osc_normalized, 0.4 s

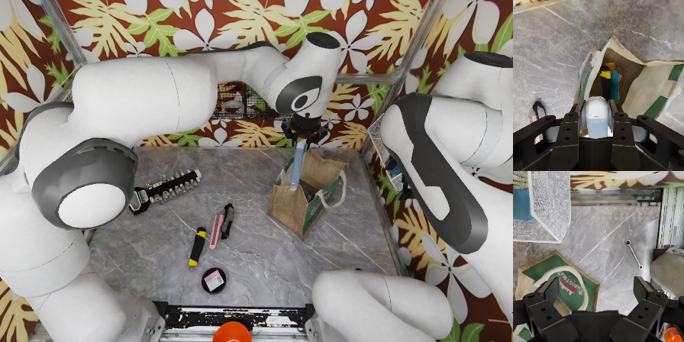R 270 -411 381, 4 -2 -100, -100 0 -4, 85. L 437 -193 348, 12 -2 -99, -23 -97 -1, 25. Camera -114 -61 887, 63 0 -77, 2 -100 1

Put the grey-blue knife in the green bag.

[0.000, 0.000, 0.000, 0.000, 0.000, 0.000, -1.00, 0.044, -0.181, 0.018, 0.002, -0.024, -0.005, 1.00]
